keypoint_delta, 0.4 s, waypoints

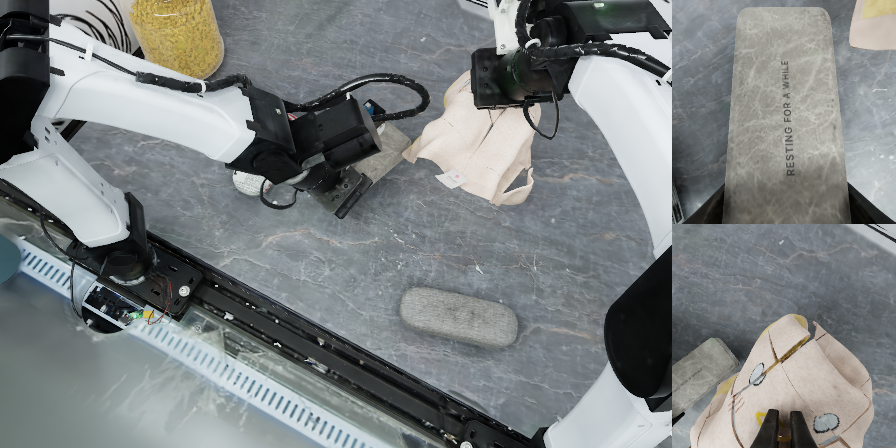R 207 525 441, -7 86 50, 99 2 10, 9. L 11 657 379, 33 87 37, 71 3 -71, 69. Camera 713, 1 91 42, 100 -1 0

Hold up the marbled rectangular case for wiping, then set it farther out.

R492487493506492513488491513 L538483556504484486591490448
